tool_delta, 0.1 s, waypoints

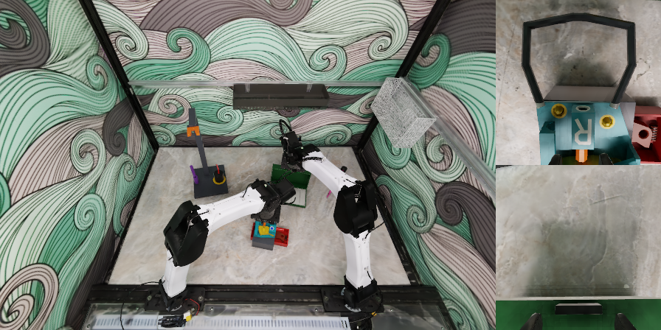R 198 743 627, 13 83 55, 98 -1 -22, 52. L 63 772 384, 3 97 24, 98 1 -18, 27. Camera 879, 0 77 64, 100 0 0

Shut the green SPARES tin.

R499499516502501500501 L505503510498501500501
